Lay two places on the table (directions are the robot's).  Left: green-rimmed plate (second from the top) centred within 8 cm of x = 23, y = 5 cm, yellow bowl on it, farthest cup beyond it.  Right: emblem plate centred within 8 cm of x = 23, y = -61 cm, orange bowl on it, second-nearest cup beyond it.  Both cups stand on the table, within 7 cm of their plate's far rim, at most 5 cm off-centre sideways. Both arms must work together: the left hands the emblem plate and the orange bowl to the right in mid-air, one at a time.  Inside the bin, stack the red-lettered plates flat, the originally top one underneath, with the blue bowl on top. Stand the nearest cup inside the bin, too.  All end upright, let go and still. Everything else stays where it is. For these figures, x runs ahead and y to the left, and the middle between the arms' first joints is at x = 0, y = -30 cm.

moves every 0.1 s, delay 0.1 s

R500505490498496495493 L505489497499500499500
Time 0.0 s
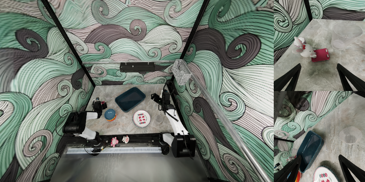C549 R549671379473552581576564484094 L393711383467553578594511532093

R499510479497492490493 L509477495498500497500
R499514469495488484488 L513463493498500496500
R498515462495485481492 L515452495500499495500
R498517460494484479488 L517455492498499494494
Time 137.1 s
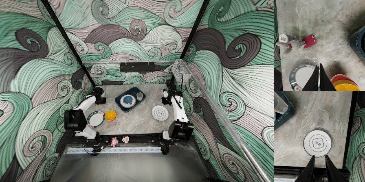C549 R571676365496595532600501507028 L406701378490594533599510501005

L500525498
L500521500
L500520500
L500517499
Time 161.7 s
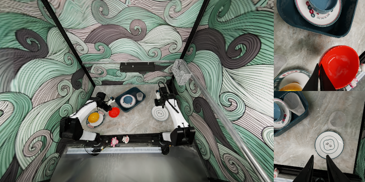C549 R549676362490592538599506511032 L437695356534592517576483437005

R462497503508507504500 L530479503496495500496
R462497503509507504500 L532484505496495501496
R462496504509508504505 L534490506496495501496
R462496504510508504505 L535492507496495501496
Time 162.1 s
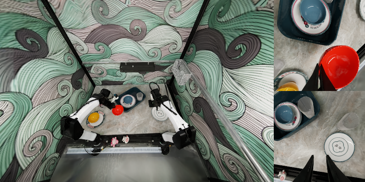C549 R535677360487590542599509512034 L448687358535592516576482437005

R462495505510508504500 L536494509497495501496
R462496505510508504500 L537495511498495501496
R462497506509508504500 L538501511499495501496
R461499507509508504500 L538506511499495501496
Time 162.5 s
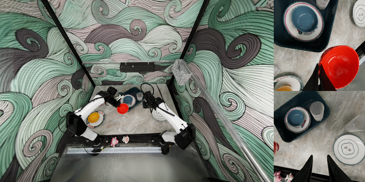C549 R521675359484586548599512512037 L461684359535593514576481438005

R461499507509508505500 L534514511499495501496
R461496508510508505500 L530518513500496500496
R473493510509508505500 L519514513502496499496
R476491511509507504500 L512508513503496499496
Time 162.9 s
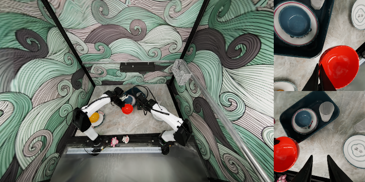C549 R508678357483584551599513510037 L470689360533594510577480439005

R477488512510507505500 L507502512504497498496
R474487510510505505500 L505502511504497499496
R478488509509505504500 L505502510503498499496
R482488510508505504505 L504502509503498499496
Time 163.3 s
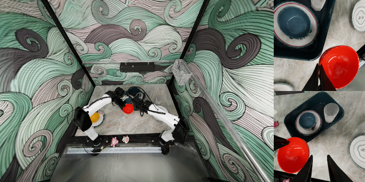C549 R502678357483582555599515509037 L471689361533594513578481441005

R485488510508505504505 L504503507
R486489510507504504500 L503502505
R486489509507504503500 L501502502
R486489509507503503500 L500502500
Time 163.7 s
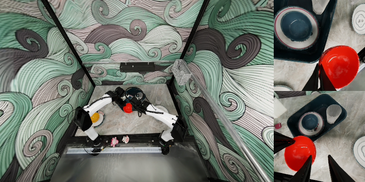C549 R499678357483580557598516508041 L472689363534593515579481441005

R486489508507503503500 L500502499
R488490508506503503500 L499502499
R490489508506503503500 L499502499
R493489508506503503500 L499502498
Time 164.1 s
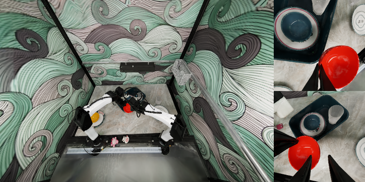C549 R496678357482580558598516508041 L472689363534593516579481441005

R495490508506503503500 L499502498
R495490508505503503500 L499501499
R496490508505503502500 L499501499
R496491507505502502500 L499501499
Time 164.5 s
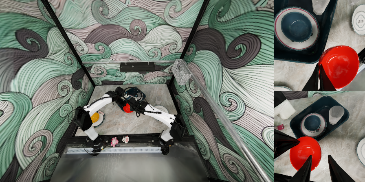C549 R495677358482579559598517507041 L472689363534593516579481441005

R496492506504502502500 L499501499
R497495504503501501500 L499501499
R498497503 L499501499
R499498501 L499501499
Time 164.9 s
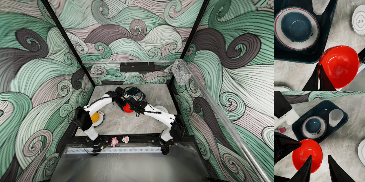C549 R494675359482576562598518506041 L472689363534593516579481441005

R500500500 L499501498
L499501498
hold
hold
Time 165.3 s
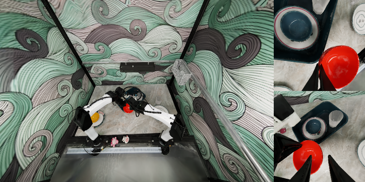C549 R494675359482576562598518506041 L472690363533593515579481441005

hold
R500510499
R500518499
R500521499
R502524498
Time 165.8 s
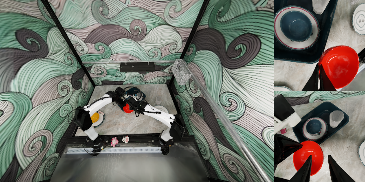C549 R494677360482576563598519506041 L472690363533593515579481441005

R501521499
R501521499
R501520499
R501516499
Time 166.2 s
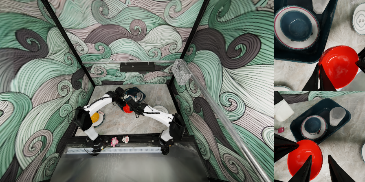C549 R494681360481576563598519506041 L471690363533593515579481441005

R501515498
R502516498
R503518497
R503518497
